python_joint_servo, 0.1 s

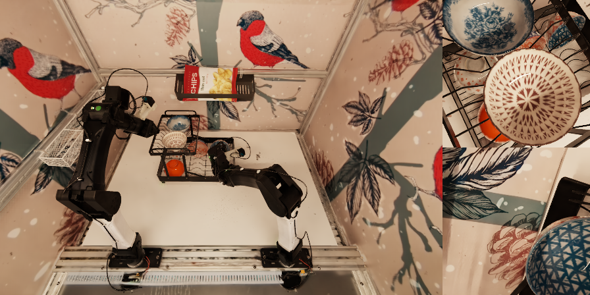R joints 42 113 68 24 44 89, 465 -42 163, 96 -7 -26, -27 -25 -93, 46. L joints 0 100 125 -80 23 18, 396 235 343, 51 -38 -77, -46 -88 13, 18. Camera -139 -32 861, 65 -1 -76, 0 -100 1
right.servo_j([0.728, 1.967, 1.189, 0.422, 0.761, 1.553])
right.gripper.move(0.046)
left.servo_j([-0.002, 1.754, 2.188, -1.399, 0.404, 0.308])
left.gripper.move(0.018)

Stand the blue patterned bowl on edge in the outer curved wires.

right.servo_j([0.738, 1.970, 1.172, 0.429, 0.771, 1.569])
